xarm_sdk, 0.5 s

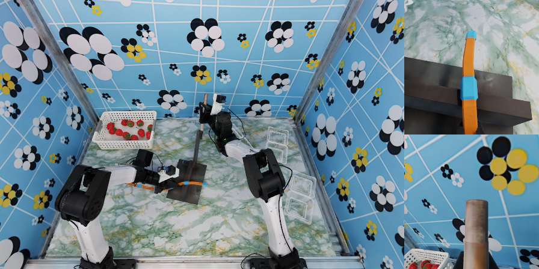R 621 -40 236, 88 46 8, 44 -78 -45, 16. L 311 72 58, -3 -86 -51, -100 2 2, 10. Camera -91 -39 909, 62 0 -78, 0 -100 -1
right.set_servo_cartesian([621.3, -39.6, 235.8, -79.9, -62.9, -71.4])
right.set_gripper_position(149)
left.set_servo_cartesian([311.1, 71.7, 57.9, 178.2, -59.6, -89.7])
left.set_gripper_position(96)

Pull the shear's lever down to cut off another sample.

right.set_servo_cartesian([570.7, -19.0, 298.0, -60.5, -68.5, -85.8])
right.set_gripper_position(18)
left.set_servo_cartesian([311.4, 73.8, 58.9, 177.7, -59.5, -88.9])
left.set_gripper_position(42)
